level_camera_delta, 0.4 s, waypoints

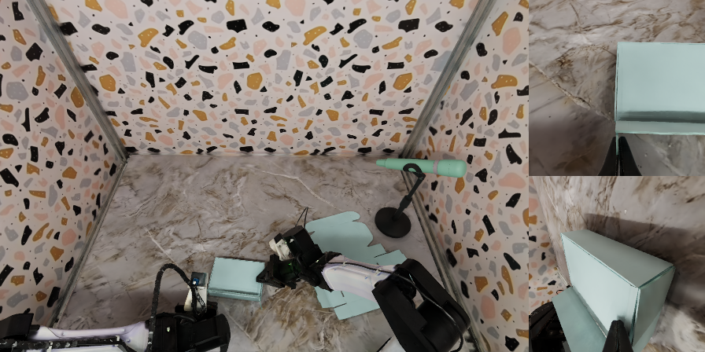R -17 807 298, -77 64 3, 63 77 -5, 0. L -167 802 238, 7 68 73, 100 -1 -8, 0. Camera 859, -1 76 65, 100 1 0

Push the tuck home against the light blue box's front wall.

R504509495497500496500 L499500500500499500524
